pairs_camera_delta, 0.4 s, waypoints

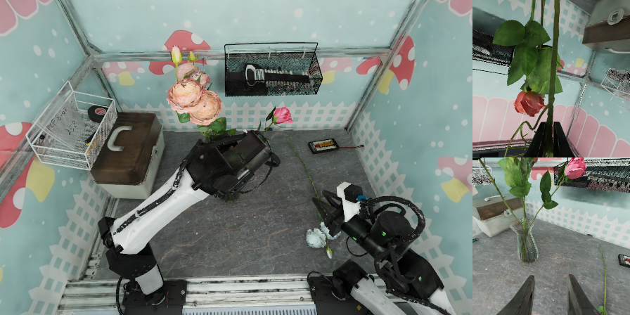R 236 113 646, -55 -54 64, 83 -43 35, 33. L -68 -48 624, -33 -52 79, -88 47 -6, 5. Camera 889, 1 -62 -79

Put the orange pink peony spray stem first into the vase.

R: position x=+0 y=+0 z=+0 rotation rx=+0.0 ry=+0.0 rz=+0.0 grip=+1 | L: position x=+30 y=+22 z=+88 rotation rx=-5.7 ry=-2.4 rz=-1.9 grip=-5
